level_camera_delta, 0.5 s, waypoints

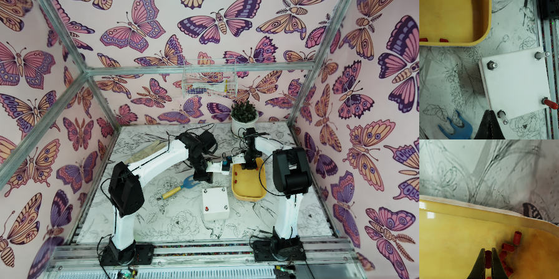R 164 829 515, -17 98 4, -8 -6 99, 8. L -10 718 377, 36 91 -20, -12 -17 -98, 0. Camera 874, -1 76 65, 100 2 0

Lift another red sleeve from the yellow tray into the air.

R512526482492522500496 L500500500
